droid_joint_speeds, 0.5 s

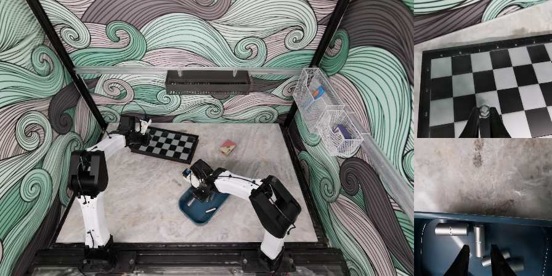R joints 44 100 60 -29 -4 -8, 266 -34 57, 21 30 -93, 80 -60 -1, 27. L joints -2 125 94 -19 14 15, 561 243 99, 62 -27 -74, -39 -92 1, 13. Camera -131 -64 909, 65 -1 -76, 0 -100 1

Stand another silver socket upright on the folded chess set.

[0.00, -0.01, -0.01, 0.00, 0.01, 0.00, 0.70, 0.00, 0.01, 0.02, -0.02, -0.01, 0.00, 1.00]
